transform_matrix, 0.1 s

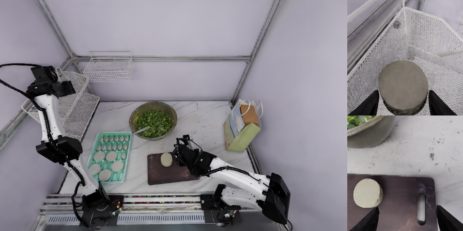R 210 -128 130, 63 12 -77, 17 -99 -2, 79. L 484 524 355, 72 33 -61, 41 -91 0, 64. Camera -131 -60 876, 64 -1 -77, -1 -100 0
right matrix: 0.758 0.166 0.631 0.210 0.117 -0.986 0.120 -0.128 0.642 -0.017 -0.767 0.130; gripper: 0.079
left matrix: 0.558 0.409 0.722 0.484 0.247 -0.912 0.326 0.524 0.792 -0.004 -0.610 0.355; gripper: 0.064

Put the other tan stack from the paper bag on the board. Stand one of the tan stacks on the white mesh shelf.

right matrix: 0.764 0.193 0.616 0.216 0.154 -0.981 0.116 -0.166 0.627 0.006 -0.779 0.133; gripper: 0.080
left matrix: 0.607 0.401 0.686 0.486 0.262 -0.916 0.303 0.523 0.750 -0.004 -0.661 0.335; gripper: 0.062
